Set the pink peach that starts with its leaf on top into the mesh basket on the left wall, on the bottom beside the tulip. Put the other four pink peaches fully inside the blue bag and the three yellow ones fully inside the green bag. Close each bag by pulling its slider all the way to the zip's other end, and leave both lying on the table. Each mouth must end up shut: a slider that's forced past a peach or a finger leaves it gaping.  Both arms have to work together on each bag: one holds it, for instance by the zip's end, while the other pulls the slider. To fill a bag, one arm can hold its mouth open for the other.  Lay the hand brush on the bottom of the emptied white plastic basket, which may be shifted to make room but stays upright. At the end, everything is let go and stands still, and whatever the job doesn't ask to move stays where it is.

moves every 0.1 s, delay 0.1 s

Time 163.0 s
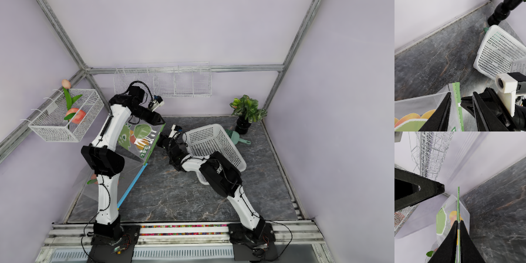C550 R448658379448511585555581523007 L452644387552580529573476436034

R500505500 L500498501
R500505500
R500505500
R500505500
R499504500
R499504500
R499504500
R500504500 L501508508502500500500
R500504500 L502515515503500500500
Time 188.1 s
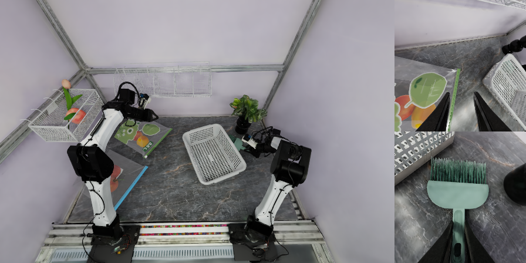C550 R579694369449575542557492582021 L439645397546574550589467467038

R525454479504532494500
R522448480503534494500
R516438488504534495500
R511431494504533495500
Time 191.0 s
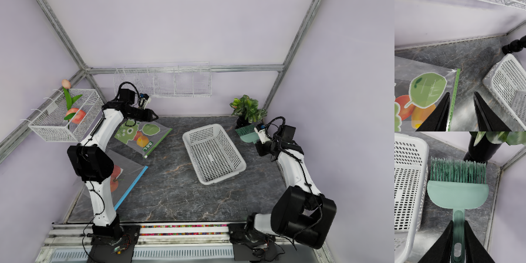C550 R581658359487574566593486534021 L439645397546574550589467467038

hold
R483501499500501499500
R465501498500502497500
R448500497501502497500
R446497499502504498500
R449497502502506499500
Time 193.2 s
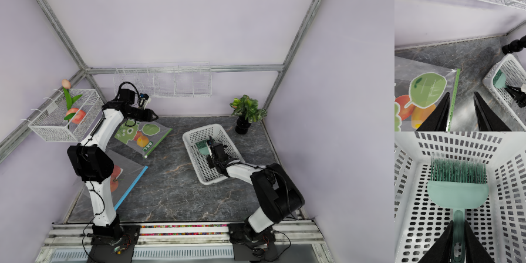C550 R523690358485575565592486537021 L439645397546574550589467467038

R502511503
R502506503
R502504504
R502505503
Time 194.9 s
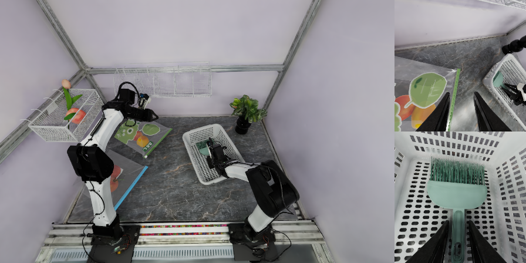C550 R524693359487574566592485536037 L439645397546574550589467467038

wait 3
R504491491496500498500
R507481483492500496500
R507461481493500496500
R506442483496500498500
R505432486
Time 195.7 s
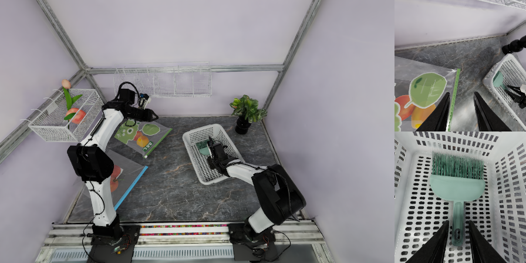C550 R525684354488578561592485537037 L439645397546574550589467467038

R506432485
R504430488501501500500
R501427492504500501500
R502449493503500501500
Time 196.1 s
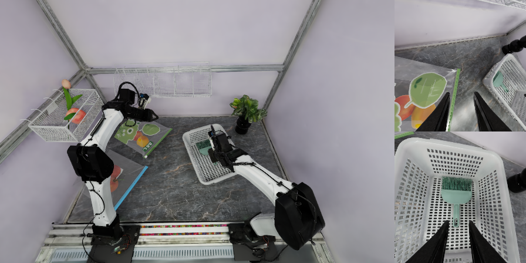C550 R524661354487575565592485536037 L439645397546574550589467467038

R503472494
R505493493
R504499494
R502496498
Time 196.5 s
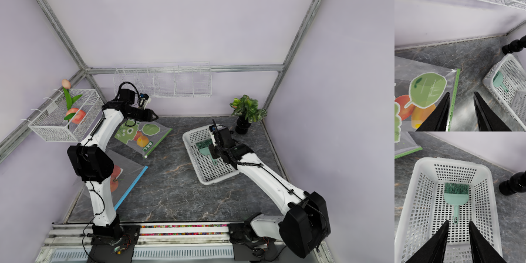C550 R524655353486575565592485536037 L439645397546574550589467467038

R502494499
R501493500
R501493501
R500493501
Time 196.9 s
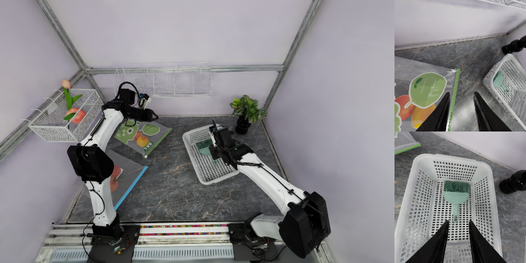C550 R525656352487576564592485536037 L439645397546574550589467467038

R500493501
R499495501
R499497501
R500499501
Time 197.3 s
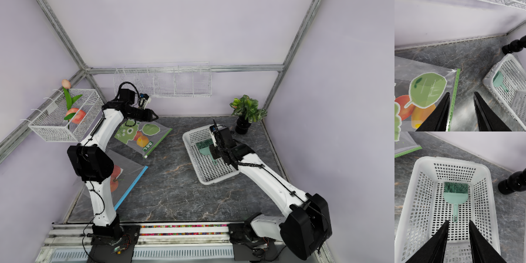C550 R525654352487575565592485536037 L439645397546574550589467467038

hold
hold
hold
hold
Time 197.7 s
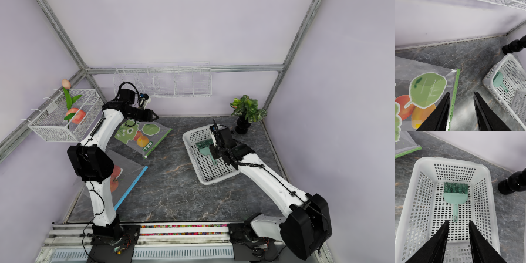C550 R525654352487575565592485536037 L439645397546574550589467467038

hold
hold
hold
hold
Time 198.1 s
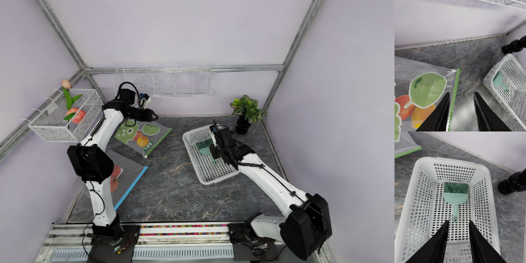C550 R525654352487575565592485536037 L439645397546574550589467467038

hold
hold
hold
hold
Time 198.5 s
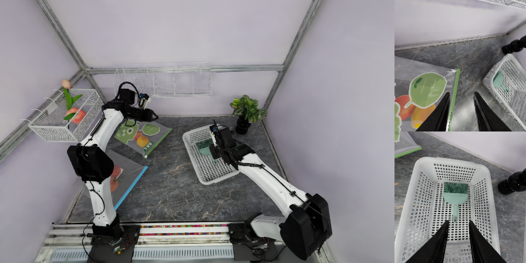C550 R525654352487575565592485536037 L439645397546574550589467467038

done
